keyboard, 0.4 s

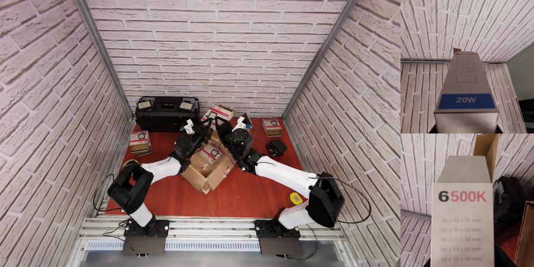R 97 559 518, -35 4 93, 30 95 8, 49. L 59 563 519, 61 -25 75, -26 -96 -11, 37. Camera 893, 1 78 63, 100 -2 0

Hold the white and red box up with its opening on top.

R> x2 L> d1 f1 x2
